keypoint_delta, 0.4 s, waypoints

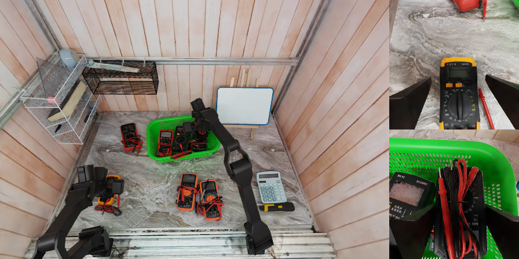R 30 804 651, -8 89 46, 98 -1 19, 60. L -403 850 367, -3 81 58, 100 5 -3, 86. Camera 907, 0 78 63, 100 0 0

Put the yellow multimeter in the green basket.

R498515503539501502461503486 L501514500502501500494499500
